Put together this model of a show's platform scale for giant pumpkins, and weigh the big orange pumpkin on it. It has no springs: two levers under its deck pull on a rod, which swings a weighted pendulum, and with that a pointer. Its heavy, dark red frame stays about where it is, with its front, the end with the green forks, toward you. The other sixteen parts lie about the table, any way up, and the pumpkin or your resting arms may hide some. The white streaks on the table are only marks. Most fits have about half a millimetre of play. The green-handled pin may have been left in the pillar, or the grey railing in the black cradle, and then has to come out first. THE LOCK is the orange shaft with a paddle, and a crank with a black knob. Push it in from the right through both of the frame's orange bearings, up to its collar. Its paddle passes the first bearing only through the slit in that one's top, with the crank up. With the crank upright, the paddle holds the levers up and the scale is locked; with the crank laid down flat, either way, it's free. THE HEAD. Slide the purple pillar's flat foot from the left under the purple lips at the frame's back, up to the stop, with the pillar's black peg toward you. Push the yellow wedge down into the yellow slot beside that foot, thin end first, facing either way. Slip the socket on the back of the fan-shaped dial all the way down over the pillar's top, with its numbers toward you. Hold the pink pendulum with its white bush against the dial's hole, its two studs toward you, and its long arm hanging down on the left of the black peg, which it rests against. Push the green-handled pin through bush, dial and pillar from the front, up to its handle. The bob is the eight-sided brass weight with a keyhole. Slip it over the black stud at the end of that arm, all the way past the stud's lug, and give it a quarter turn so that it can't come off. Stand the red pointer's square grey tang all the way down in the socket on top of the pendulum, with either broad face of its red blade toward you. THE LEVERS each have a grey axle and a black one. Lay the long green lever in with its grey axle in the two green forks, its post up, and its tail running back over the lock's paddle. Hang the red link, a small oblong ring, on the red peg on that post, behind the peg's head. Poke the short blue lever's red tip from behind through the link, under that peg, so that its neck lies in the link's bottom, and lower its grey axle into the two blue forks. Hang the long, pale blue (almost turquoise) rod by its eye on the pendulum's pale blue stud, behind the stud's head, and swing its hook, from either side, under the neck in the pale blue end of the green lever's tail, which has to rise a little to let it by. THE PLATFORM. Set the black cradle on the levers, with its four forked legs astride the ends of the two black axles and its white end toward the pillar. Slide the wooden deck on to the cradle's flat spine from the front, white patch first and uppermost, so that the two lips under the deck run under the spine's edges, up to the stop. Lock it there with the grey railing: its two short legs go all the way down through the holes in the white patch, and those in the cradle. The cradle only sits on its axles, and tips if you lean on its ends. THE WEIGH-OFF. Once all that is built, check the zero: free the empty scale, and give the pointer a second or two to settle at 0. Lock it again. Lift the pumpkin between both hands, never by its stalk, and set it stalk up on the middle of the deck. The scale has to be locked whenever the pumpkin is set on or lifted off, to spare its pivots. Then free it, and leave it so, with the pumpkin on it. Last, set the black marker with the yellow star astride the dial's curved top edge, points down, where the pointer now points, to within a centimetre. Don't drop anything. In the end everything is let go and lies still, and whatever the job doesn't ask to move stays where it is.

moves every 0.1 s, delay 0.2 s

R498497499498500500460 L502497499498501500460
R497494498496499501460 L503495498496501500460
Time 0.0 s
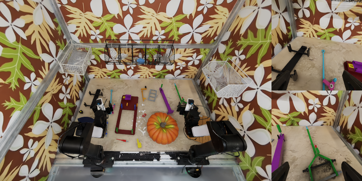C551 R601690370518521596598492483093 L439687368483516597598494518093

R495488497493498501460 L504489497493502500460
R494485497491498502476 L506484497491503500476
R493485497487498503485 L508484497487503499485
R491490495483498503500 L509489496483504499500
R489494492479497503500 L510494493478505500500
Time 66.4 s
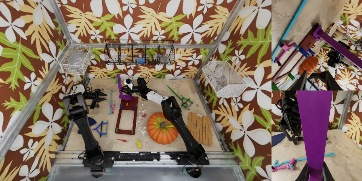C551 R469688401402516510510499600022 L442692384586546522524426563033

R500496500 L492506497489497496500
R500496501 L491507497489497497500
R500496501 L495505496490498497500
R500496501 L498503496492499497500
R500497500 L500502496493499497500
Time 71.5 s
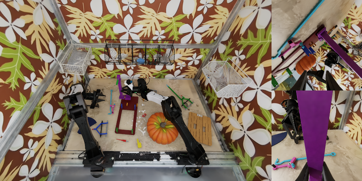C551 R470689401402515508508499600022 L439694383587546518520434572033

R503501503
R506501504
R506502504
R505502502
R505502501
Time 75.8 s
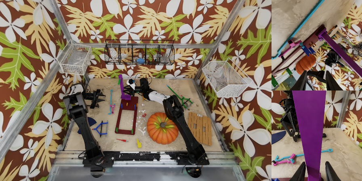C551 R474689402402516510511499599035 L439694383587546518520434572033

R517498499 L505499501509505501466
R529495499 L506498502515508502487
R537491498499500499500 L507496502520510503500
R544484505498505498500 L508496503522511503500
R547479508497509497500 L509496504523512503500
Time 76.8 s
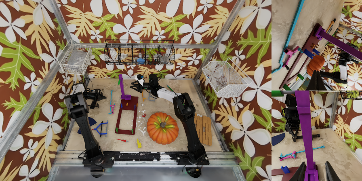C551 R493674403404518521521500598035 L441694384587546517534418545000

R544497512487515491500 L509497508521509501500
R542498509487515492500 L509498507521509501500
R542497508487515492500 L509499507522510501500
R543496508487515492500 L510500508522511501500
R539501508486513492500 L509500507520510501500
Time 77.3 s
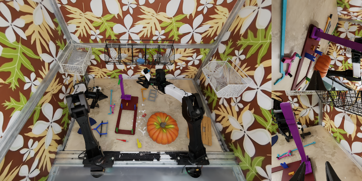C551 R507664408410525535537504593035 L444694386588545517541412523000

R536502508487512493500 L511500509522510501500
R532499507489511494500 L512499509525511502500
R523502503491508496500 L513500511528512502500
R515502501493506497500 L514502511529513502500
R509504500495504498500 L514504511529514502500
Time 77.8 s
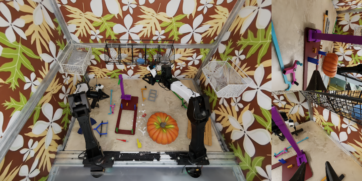C551 R518661411417534543549510587035 L446696388588544516545411501000

R507505500496503499500 L514506511529514502500
R506504500496502499500 L513505512529514502500
R506503500497502500500 L513504512530514502500
R506502500497502500500 L513503513531514502500
R505500501 L513503513531513501500
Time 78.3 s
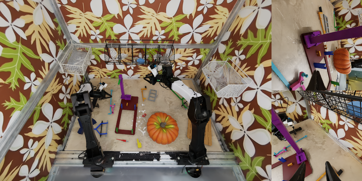C551 R520662411419538544552512585035 L451700391589544514546418465000

R504501500 L513504512530513501500
R501502500 L512504512529513501500
R500503500 L511503512527512501500
R499503499 L511503511526512501500
R499503499 L511503510525511501500
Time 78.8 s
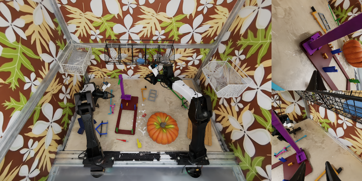C551 R521661411419538545553513584035 L455704394589543513541434437000

R499503499 L511503510525511501500
R500503500 L510504510526511500500
R500503500 L510504510527512500500
R500503499 L510505509527513501500
R500503500 L510505509528513501500
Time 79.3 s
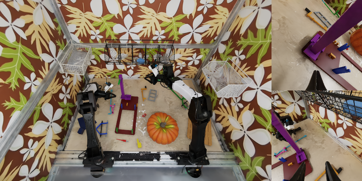C551 R521661411419538545553513584035 L458707396589543512534451420000

R500502500 L510505508527513501500
L510505508526512501500
L508504507525511501500
L508503506523510500500
L507502506521510500500
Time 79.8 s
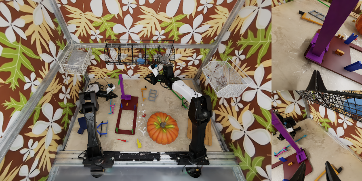C551 R521661411419538545553513584035 L460711399589543511522478405000

L507503505519509500500
L509501503514507499500
L511499501509504499500
L513498501506503498500
L514498500505502498500
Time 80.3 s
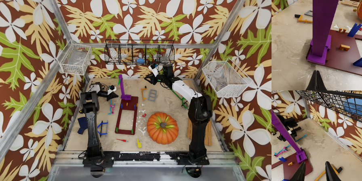C551 R521661411419538545553513584035 L462712401589544510514495401000

L513496499504501498500
L509495499503500498500
L506489501504500498500
L503484504505500498500
L503484503504500498500
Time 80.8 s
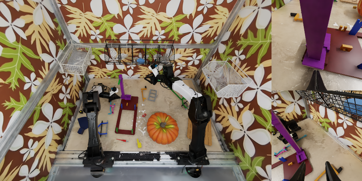C551 R521661411419538545553513584035 L465716400590544509512496401000

L503484502504500498500
L503484502504500498500
L503484502504500498500
L503485501503501498500
L502490501
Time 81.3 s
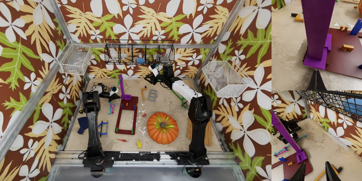C551 R521661411419538545553513584035 L465715400590543510512497401000

L502496500
hold
hold
hold
hold
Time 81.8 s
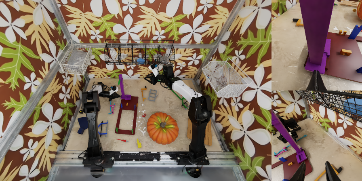C551 R521661411419538545553513584035 L466712400590541510512498401000

L499502500
L499503499
L499504499
L499504499
L499504500
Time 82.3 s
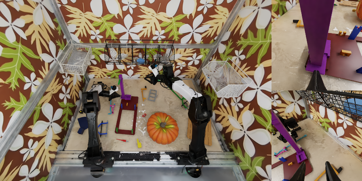C551 R521661411419538545553513584035 L466711401590541510511500401000

L504503501
L509502501
L512501502500500500500
L514501501
L512500500
L509498501
L508497501
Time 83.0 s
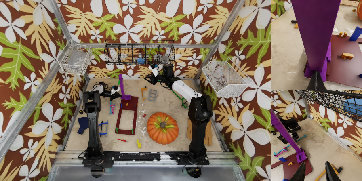C551 R521661411419538545553513584035 L470712401591541509510499401000

L509497500
L512498499
L514498499
L515498499
L514498500
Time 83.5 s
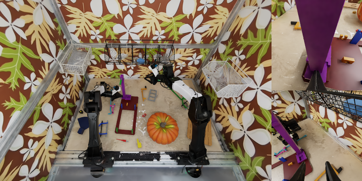C551 R521661411419538545553513584035 L473712401591540509511498401000

L512498500
L510498501502498502500
L509498501502498503500
L510498501502499503500
L508498502502499503500
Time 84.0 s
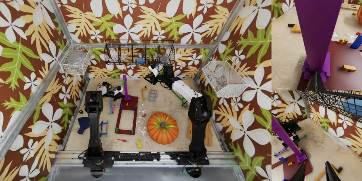C551 R521661411419538545553513584035 L477712400591539509511498401000

L504498502501499503500
L502498502501499503500
L502498502502499503500
L502498502502499503500
L502498502502499503500
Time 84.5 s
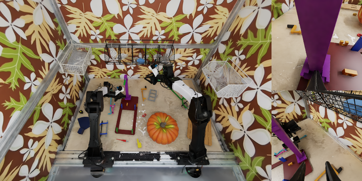C551 R521661411419538545553513584035 L479712400591540509511498401000

L502498501502499502500
L501498501
L501498501
L502498501
L501498500
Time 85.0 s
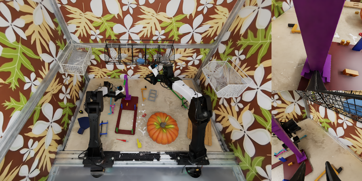C551 R521661411419538545553513584035 L479712400590542511512499401000

L501498500
L501498499
L501498499
L501498499
hold
hold
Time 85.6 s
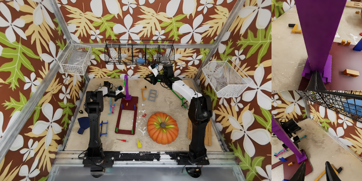C551 R521661411419538545553513584035 L479712400590542511513500401000

hold
L492499500
L482499501
L478495500
L477493498
L480490486497499500500
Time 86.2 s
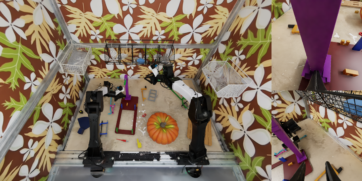C551 R521661411419538545553513584035 L478710401590542510511502401000

L485483475496498500500
L493477465497499500500
L498474463
L497483473
L497492476501502503500
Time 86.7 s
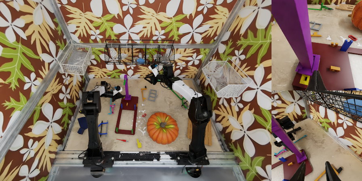C551 R521661411419538545553513584035 L476701391590542510511501401000

L497498478502506506500
L499500468504511510500
L500499458505514513500
L498502464503511512500
L497504461503512512500
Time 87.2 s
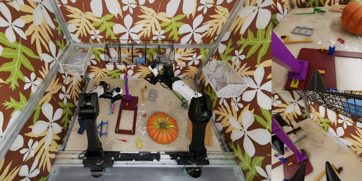C551 R521661411419538545553513584035 L478695381589546506502509400000

L497507459504512514500
L497510462502511513500
L498508460503512513500
L498508460504513514500
L497510461502511513500
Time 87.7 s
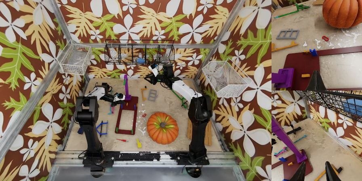C551 R521661411419538545553513584035 L481692368583556497484519403000

L498510459503512514500
L498511459504512514500
L497512462503511513500
L498512462503511514500
L499513461504512515500
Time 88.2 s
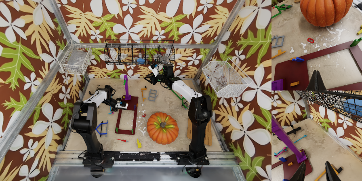C551 R521661411419538545553513584035 L485692352574566490465525409000

L498513464503510514500
L499513465504511514500
L499514466505511515500
L499515469504510514500
L499516468505510515500
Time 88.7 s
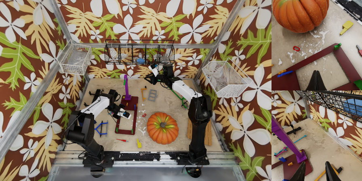C551 R521661411419538545553513584035 L489692336563576484447527419000

L500516469506510516500
L499516473505507514500
L500516474505507515500
L501518473506508516500
L500516480505506515500
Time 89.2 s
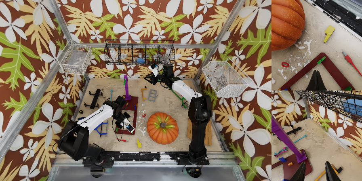C551 R521661411419538545553513584035 L493694321551584481430527434000

L502517479507507516500
L504518479508507517500
L501517485506504515500
L502517487508505516500
L503518489510505517500
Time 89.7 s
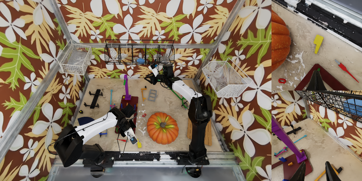C551 R521661411419538545553513584035 L499697307535592480415523453000

L510520484512510518500
L511521487512510519500
L506516501510504515500
L509513507511504513500
L509511508511505512500
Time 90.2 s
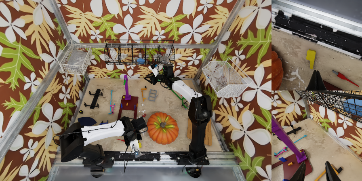C551 R521661411419538545553513584035 L504702297517597486405513471000

L509512506511506513500
L507513506510506513500
L504512509509504512500
L502511511508503511500
L499512511506501510500
